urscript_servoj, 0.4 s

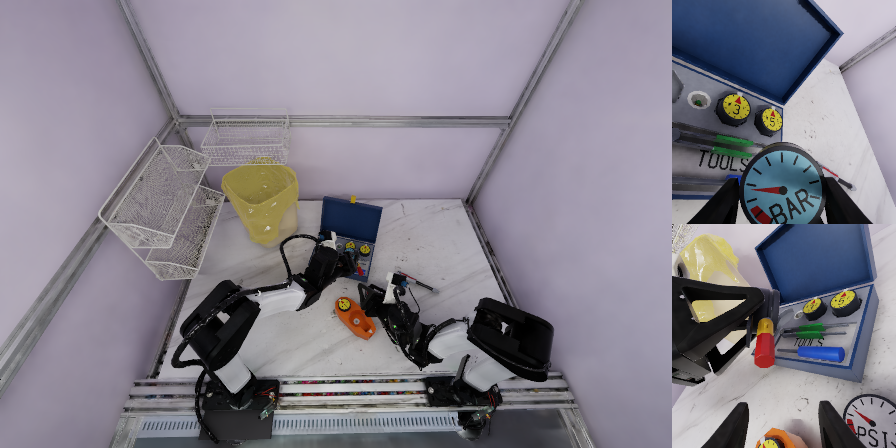R joints 55 90 15 60 28 45, 266 -53 110, 87 44 -22, 24 -77 -59, 46. L joints -41 95 48 21 -5 -45, 362 2 138, 72 -54 -44, -20 -77 61, 51. Camera -128 64 901, 64 -2 -77, -2 -100 2
servoj([0.9575, 1.5636, 0.2570, 1.0443, 0.4928, 0.7867]) # right
rq_move(129) # right
servoj([-0.7166, 1.6631, 0.8300, 0.3700, -0.0823, -0.7790]) # left
rq_move(115) # left

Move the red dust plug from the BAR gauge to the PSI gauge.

servoj([0.9753, 1.6031, 0.2423, 1.2325, 0.5542, 0.8207]) # right
rq_move(132) # right
servoj([-0.7177, 1.6611, 0.8255, 0.3646, -0.0803, -0.7781]) # left
rq_move(228) # left
